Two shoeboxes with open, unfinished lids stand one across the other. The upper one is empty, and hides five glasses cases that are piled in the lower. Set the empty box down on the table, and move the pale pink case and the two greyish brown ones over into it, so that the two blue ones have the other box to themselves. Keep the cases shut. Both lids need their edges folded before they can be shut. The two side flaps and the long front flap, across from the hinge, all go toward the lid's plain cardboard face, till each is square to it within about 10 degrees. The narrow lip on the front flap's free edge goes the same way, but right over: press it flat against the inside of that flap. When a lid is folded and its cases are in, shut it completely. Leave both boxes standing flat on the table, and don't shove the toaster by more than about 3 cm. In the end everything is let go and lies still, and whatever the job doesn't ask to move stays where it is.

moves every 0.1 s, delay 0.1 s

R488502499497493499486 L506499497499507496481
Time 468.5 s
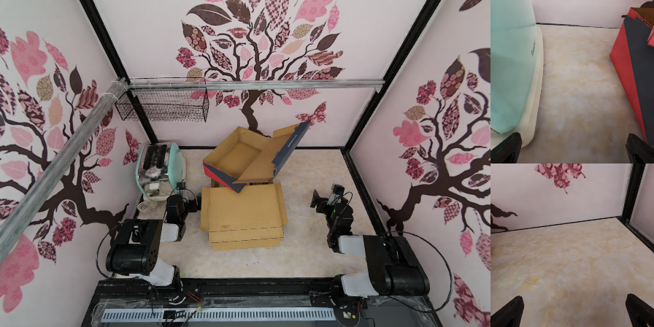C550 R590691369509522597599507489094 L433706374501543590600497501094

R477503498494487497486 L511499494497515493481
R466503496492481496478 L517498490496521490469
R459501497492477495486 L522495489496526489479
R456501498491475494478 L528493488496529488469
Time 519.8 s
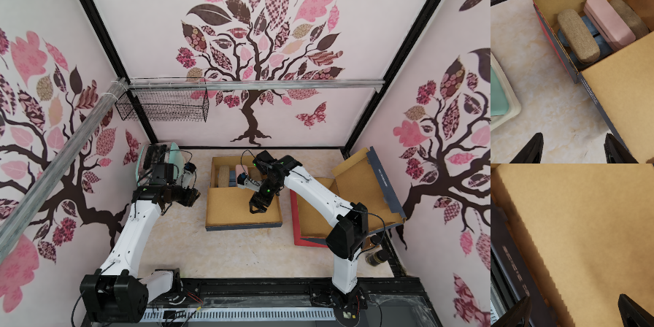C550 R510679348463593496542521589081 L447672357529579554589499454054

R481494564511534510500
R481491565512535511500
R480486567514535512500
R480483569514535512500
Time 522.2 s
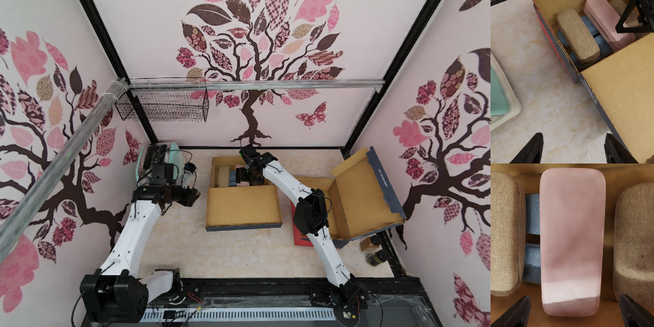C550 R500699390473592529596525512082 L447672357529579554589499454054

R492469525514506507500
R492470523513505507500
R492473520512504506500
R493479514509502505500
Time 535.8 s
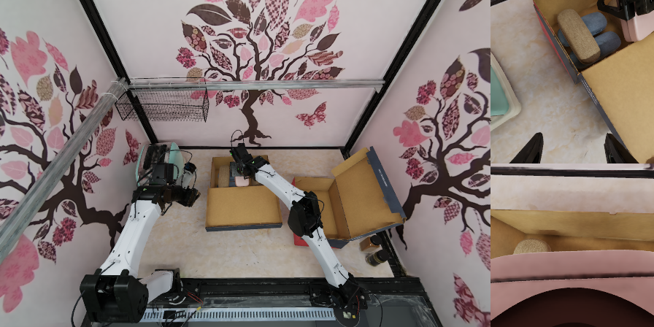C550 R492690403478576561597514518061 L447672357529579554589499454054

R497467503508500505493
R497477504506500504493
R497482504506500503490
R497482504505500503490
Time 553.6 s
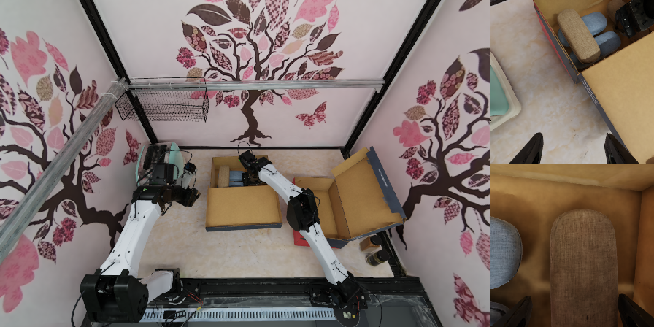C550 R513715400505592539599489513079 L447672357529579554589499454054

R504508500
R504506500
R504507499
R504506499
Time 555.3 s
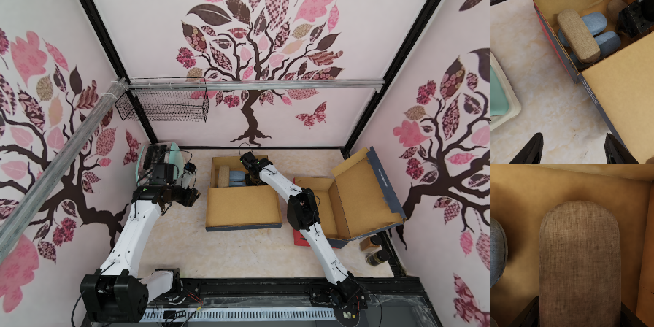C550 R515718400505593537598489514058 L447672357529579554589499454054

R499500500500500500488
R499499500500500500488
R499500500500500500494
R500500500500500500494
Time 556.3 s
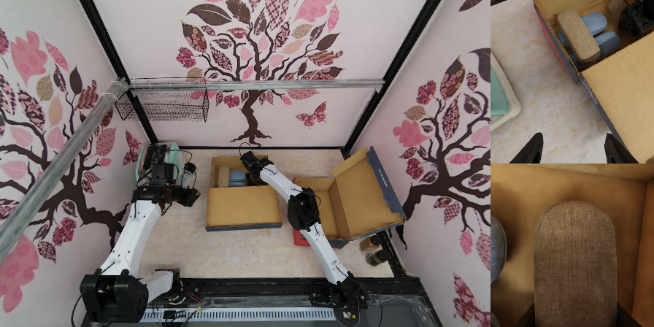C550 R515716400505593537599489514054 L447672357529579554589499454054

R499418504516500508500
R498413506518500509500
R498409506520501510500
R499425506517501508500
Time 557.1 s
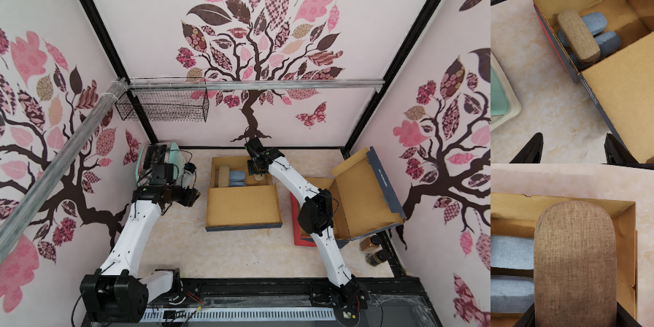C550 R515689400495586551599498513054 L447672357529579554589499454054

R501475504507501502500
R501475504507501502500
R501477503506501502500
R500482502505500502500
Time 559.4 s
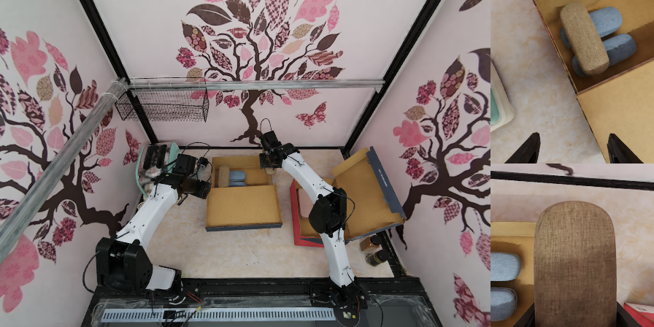C550 R529680405498582557600497508054 L456679368517586548593502463060

R542471490503502503500 L516510539496482508507
R541480484501502502500 L514509536496482508505
R537485480500501501500 L513511532496482508505
R533486478500500501500 L512512528495483509500
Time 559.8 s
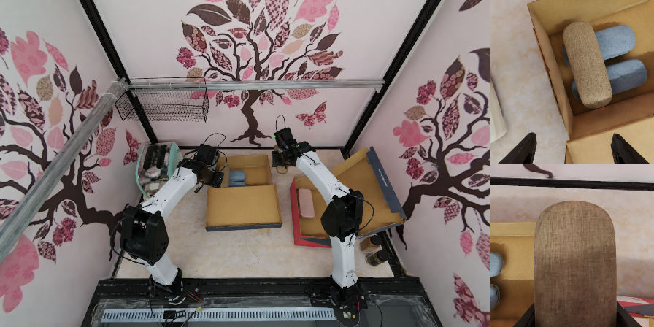C550 R544676401500583556600497504054 L464683383504589546597507477069

R533489475499500501500 L512514527494483509500
R525488481 L507511518495486508500
R526489481499501501500 L506512516494486508500
R527491479499501501500 L506512517493486509500
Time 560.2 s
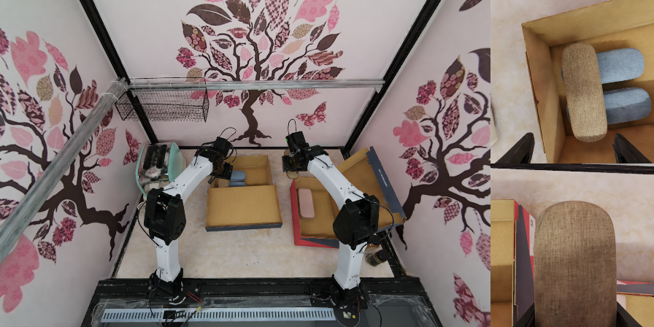C550 R554677395502585553600496502054 L469687391494591542599512488070

R532495473497501501500 L511513524493486509500
R528494477 L507515515493488509500
R528493477498501501500 L499514499493491508500
R528495476498501500500 L492509489494494507500
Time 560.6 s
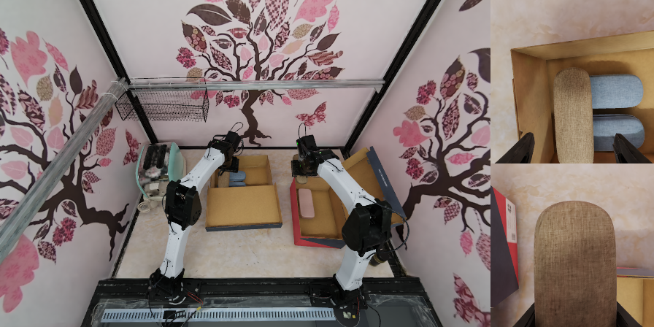C550 R563678389505587549600495500054 L475690401488591539599515497070

R532499471496501500500 L491503490497496506500
R527497476497501500500 L494501494499497505500
R528497476497501500500 L495500496499498504500
R528499473496500500500 L496501496499499504500
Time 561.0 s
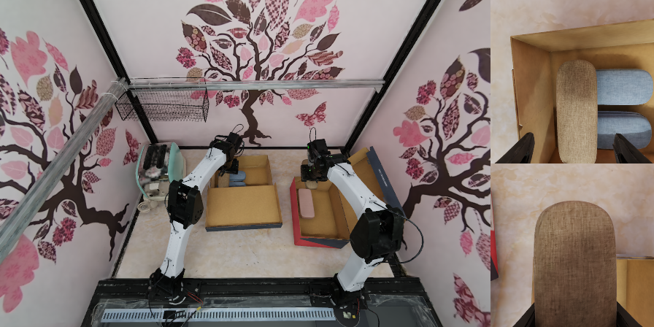C550 R573680383507589545600493497054 L473691399484592535599517500070

R532502468494500500500 L497501496499499503500
R526499473495500500500 L498500498
R526499473495500500500
R526502471495500499500
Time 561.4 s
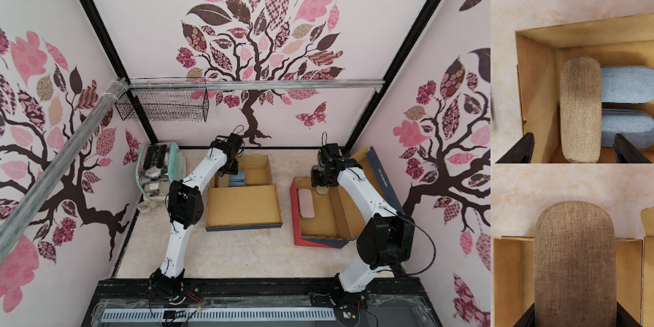C550 R583682376510591540599491495054 L473691398481592534598520500070

R531505466494500499500
R526502471495500500500
R514498480497500500500
R502495489
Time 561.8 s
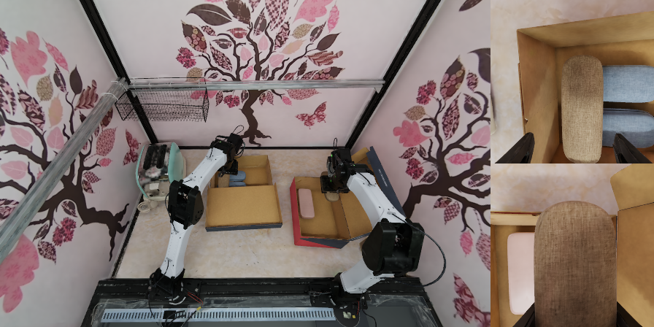C550 R593684369513593535599489493054 L472691398481592534598520501070

R496511491
R496527492
R495533492
R496534497
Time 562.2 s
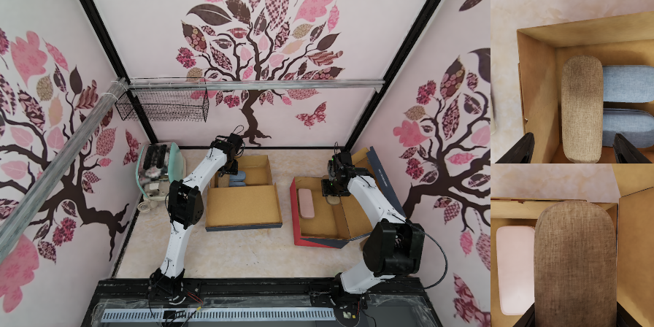C550 R594690367513594533599488494054 L472691398481592534598520501070

R496532504503498502500
R496530506504498502500
R496532506503499502500
R496533505502499502500
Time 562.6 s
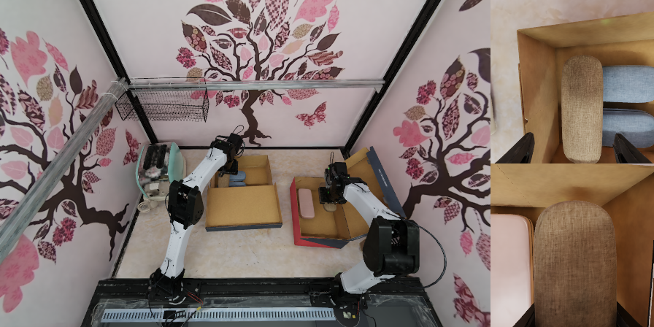C550 R594700366513594533599488494054 L472691398481592534598520501070

R496532504
R496527503
R496521503
R496517503
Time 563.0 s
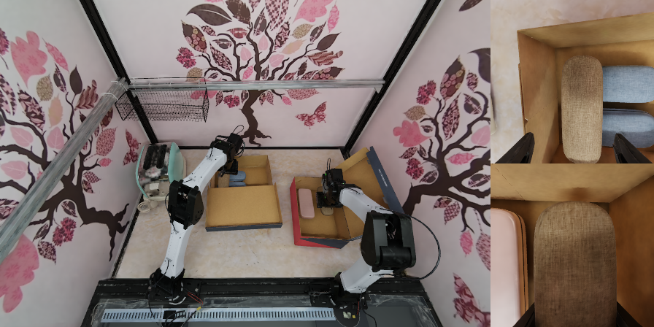C550 R594710366513593533599488494054 L472691398481592534598520501070

R496515502
R496515500
R496515498
R496515497
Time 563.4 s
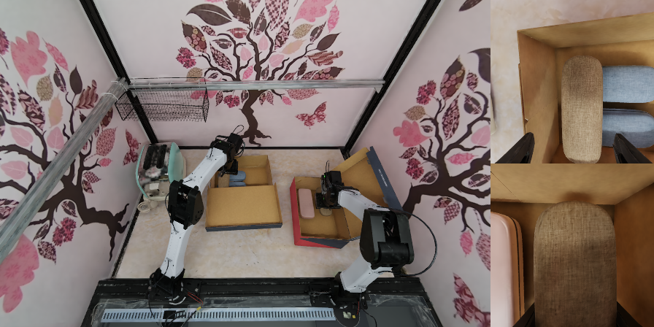C550 R594713367513593535599488494054 L472691398481592534598520501070

R496514497
R496512498
R496509497
R496507497
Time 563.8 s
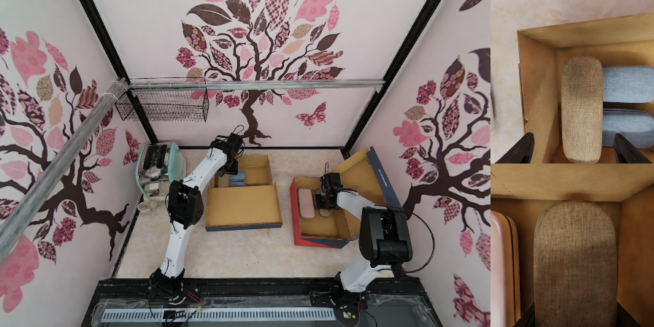C550 R594716367513592536599488494054 L472691398481592534598520501070

R496507496
R496507496
R496507495498499502500
R496506495
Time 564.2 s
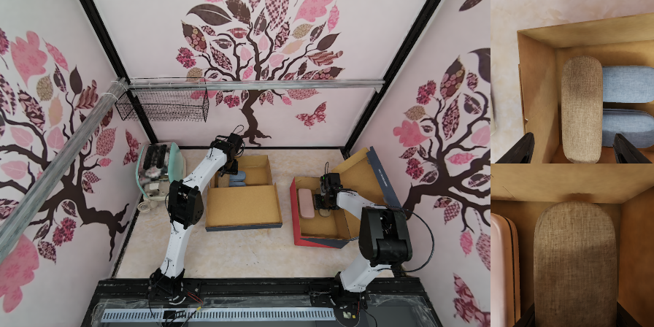C550 R594716367513592536599488494054 L472691398481592534598520501070

R497504496
R498501499
hold
hold
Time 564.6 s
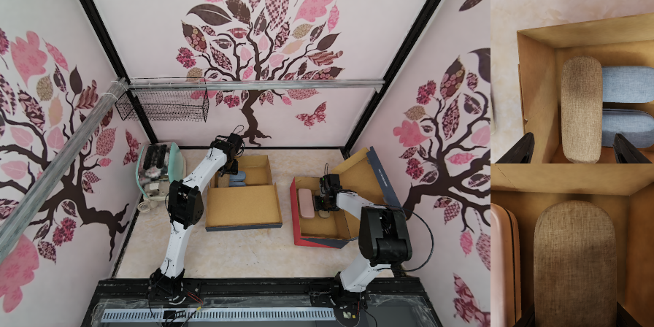C550 R593717366511593535599490495054 L473691398481592534598520501070

hold
R500500500500500500515
R500500500500500500515
R500500500500500500510
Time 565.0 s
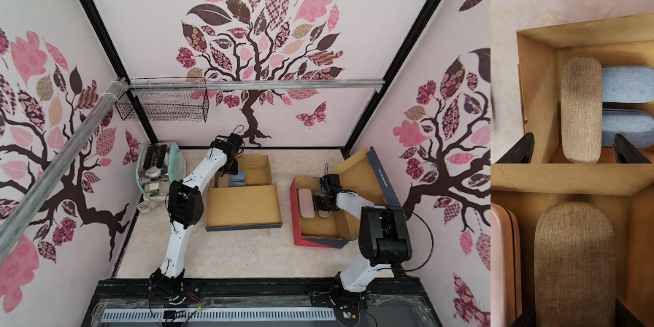C550 R593717367511593535599490495063 L473691398481592534598520501070

hold
hold
hold
R496486497 L501510501502500499500
R490473494 L501519502504500499500
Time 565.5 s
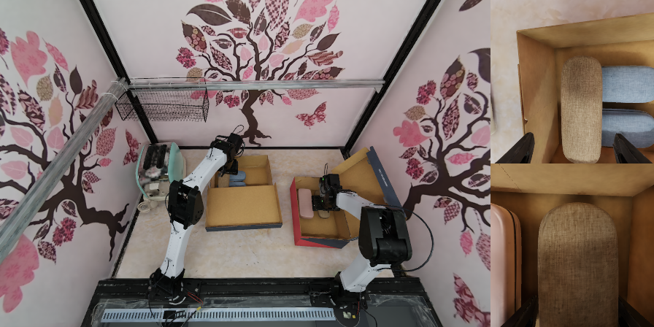C550 R593717367511593535599490495068 L473691398481592535598520501070

R490472494 L500519500504500499500
R490459496 L500514501506500498500
R492453496 L503506506511500496500
R494460496 L502499506511500496500
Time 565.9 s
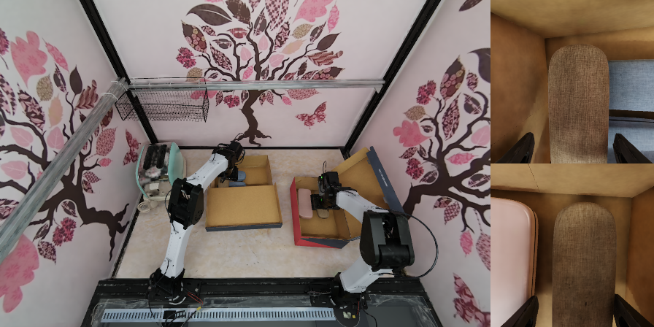C550 R589710365510593534599490497068 L472704397480592533598521500070

R497457496 L502499507510500497500
R500456494 L502498510509500497500
R501457494499503500500 L500497508507500498500
R501451494 L498501506505500499500
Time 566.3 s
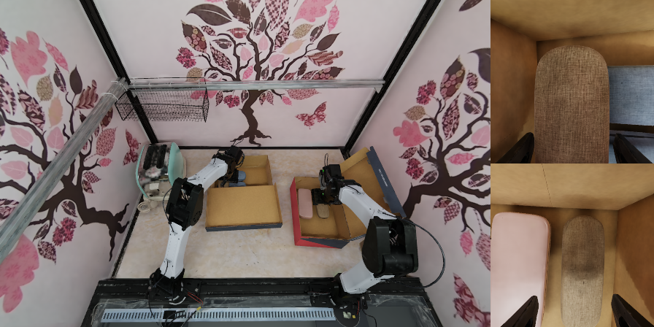C550 R588700366510593535600491497068 L473708399482591538598519501070

R502450492 L497505505504500499500
R502455492 L497508503
R495455494500502500506 L497506501
R488456495502502501506 L497502500
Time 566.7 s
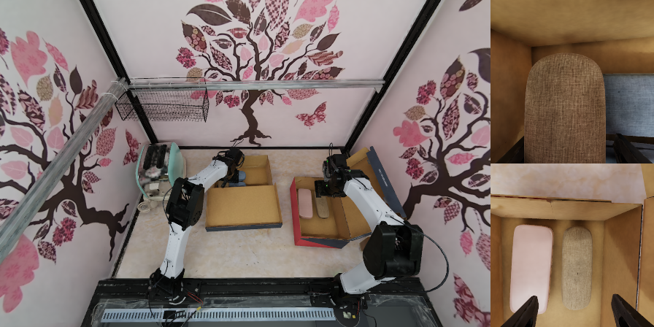C550 R588687367510593536600491496069 L474710401484590541599517502070

R482454497503502502500 L496502499
R484452498505502503505 L495503497
R488450497505503503505 L495503497
R493456495504503503500 L495503496
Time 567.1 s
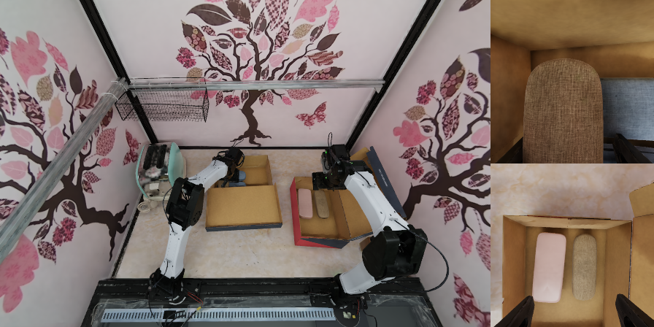C550 R582674369507591541600493497077 L474710401484589542599517502070

R500456492505503503500 L496501497
R508458489505503504500 L496500498
R512460487505502504500 L496500498
R518456486506502504500 L497500498
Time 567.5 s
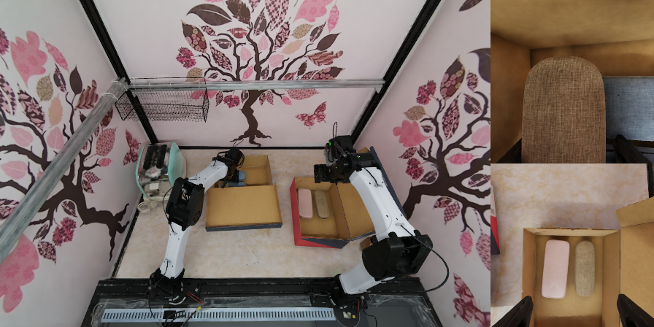C550 R582662370506589545600495496078 L474710401484589542599517501070

R523453484507501504500 L497500498
R524451483508500503500 L497500497
R524451481508499503500 L497500498
R522452480508498503500 L497500498
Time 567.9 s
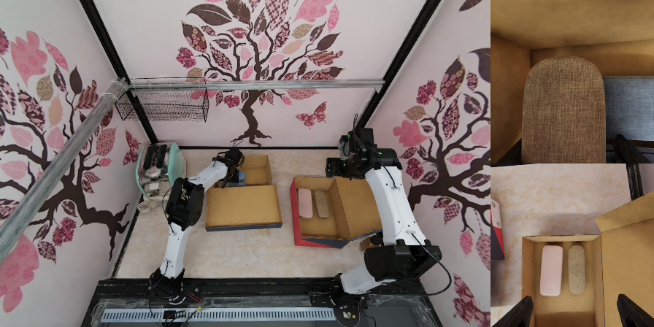C550 R589650368505586551600499492078 L474710401484589542599517501070

R521453481508498504500 L497500498
R523457480508498504500 L497500498
R525462480507497504500 L498500499
R522471482505497504500 L498500499
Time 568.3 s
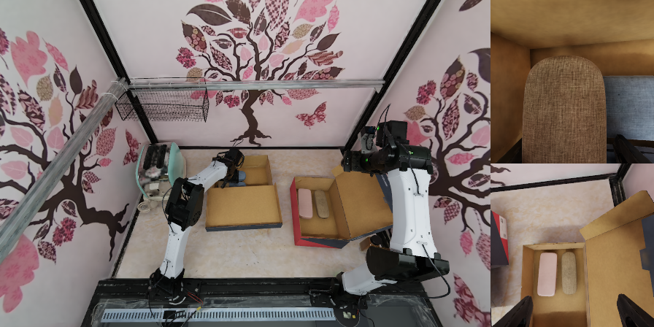C550 R600634364503580560599504491078 L473710401484589542599517501070

R525482482503496504500
R527492483502496505500
R529498483501496505500 L504496502
R525500486502495505500 L505496502
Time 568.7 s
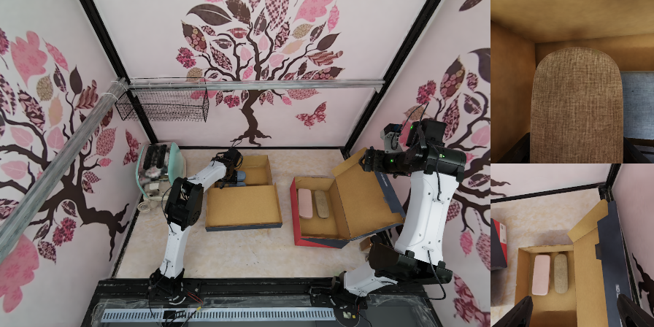C550 R610630359501578563599507489078 L471711400483590540598518502070

R517499489503494504500 L505496502
R512499492503494504500 L504496502
R508500493503495503500 L503496503
R507501495502496503500 L502496503
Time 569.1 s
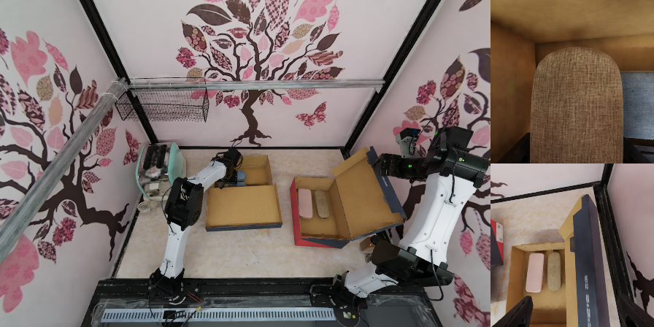C550 R618630356498577564599510491078 L471711400483590540598518502070

R505501495501497503500 L502496503
R505502496501497503500 L502496503
R505502496501498503500 L502497503
R506501496501498503500 L502496503
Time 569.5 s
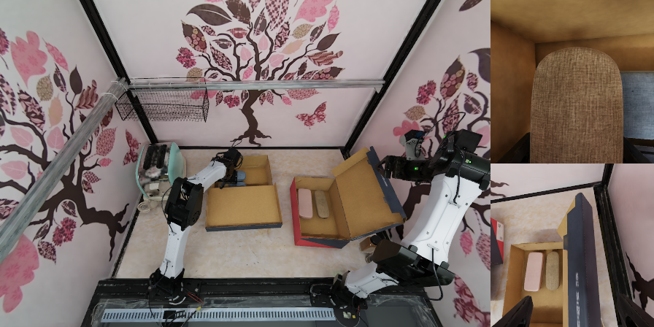C550 R621630355496576565599511493078 L471711400483590540598518502070

R505501495501498503500 L502497502
R503501497501498503500 L502497502
R500500498 L502498502
R498499498 L502498502
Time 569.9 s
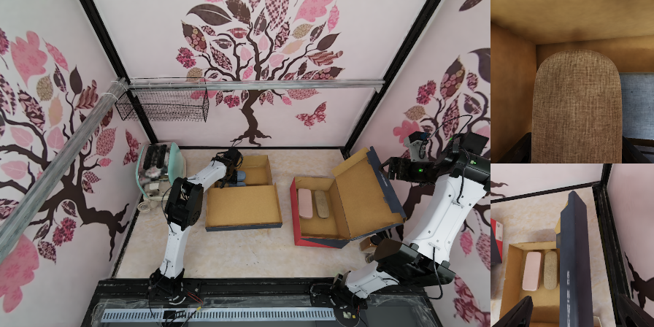C550 R623631354495576565599512493078 L471711400483590540598518502070

R498499498 L502499501
R498499498
R498499498
R498500498
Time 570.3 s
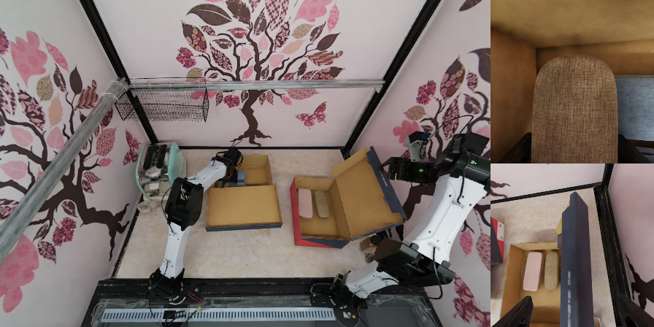C550 R623631354494575566599513494078 L472710401483589541598518502070

R499500498
hold
hold
hold
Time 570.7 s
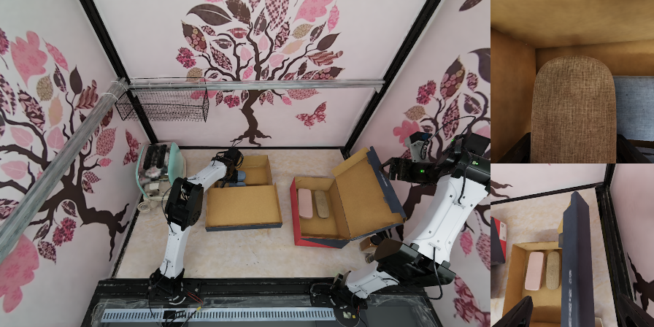C550 R623631354493575566599514494078 L472710401483589542598518502070

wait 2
L499500499499500500494
L499499499499500500494
L500499499499500500488
L499499499499500500488
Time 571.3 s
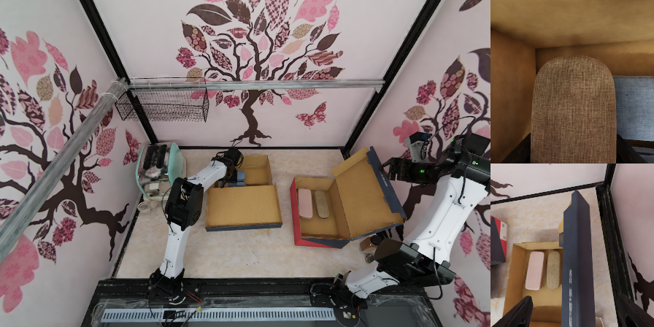C550 R623631354493575566599514494078 L472710401483589542598518502064

L499499499499500500488
L500499499499500500488
L500499499499500500494
L499499499499500500494
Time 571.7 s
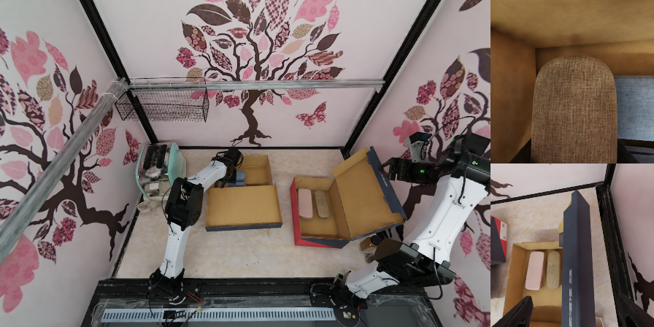C550 R623631354493575566599514494078 L472710401483589542598518502055

R499511502496500500500 L502485499500500500494
R499523504493499500500 L504472500500500500504
R500532506490499500500 L507458502
R500532508490499498500 L509451502
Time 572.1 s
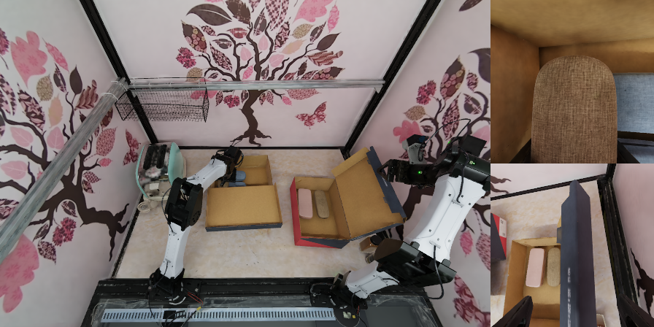C550 R623636354491578562598517494078 L472706401483590540598518502055

R501521508493499496500 L506464499
R502516507494499496500 L504471495
R503513506495500497500 L503478494
R502514505494500498500 L504478496498499501500
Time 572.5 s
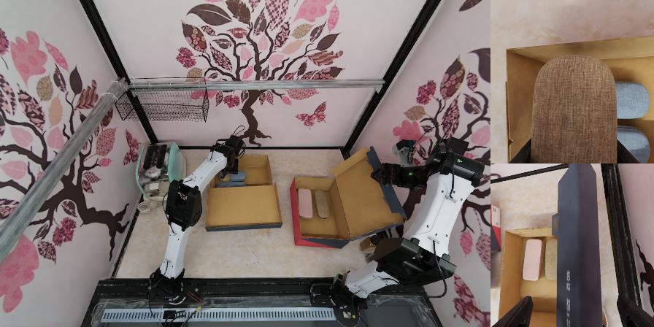C550 R621642354490583556599516494078 L475691402485589544599516501055

R502515505494500498500 L504485498
R502513505494500499500 L502497497497499502500
R501512504495500499500 L502504498496498503500
R501510504496500499500 L501508499497498502500
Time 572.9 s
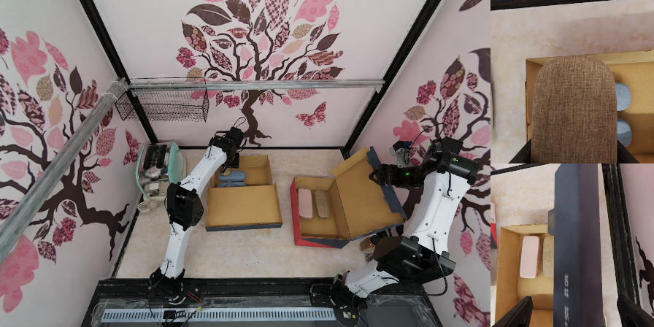C550 R621644355491585552599514494078 L477681401486588545599515501055

R500510504495499499500 L501510501498498502500
R499512504495499499500 L500511501498498502500
R499514504494499500500 L500511503
R498515503493499500500 L500510504
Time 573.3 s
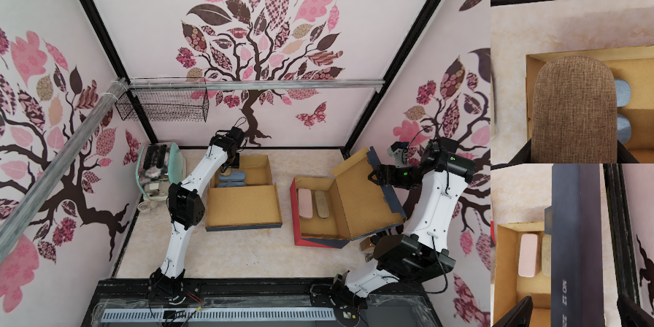C550 R621646355491586550599514494078 L477680400485589543599516501055

R498515502493500500500 L501510505
R498514502493500500500 L501509504
R499511501494500500500 L500506503
R500509501495500500500 L500501502
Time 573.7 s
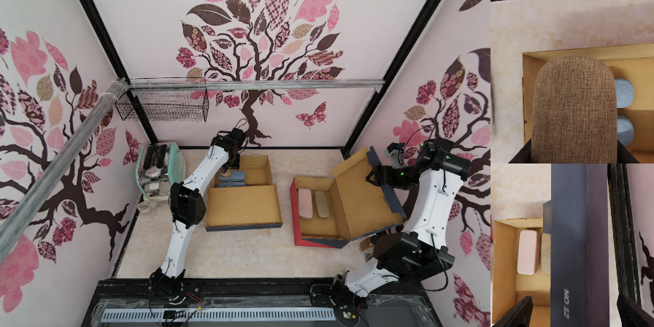C550 R621649355490588547599514494078 L477684401484590541599517502055

R500507501496500500500 L500498502
R500505502497500499500 L500498502
R500505502
R500504502
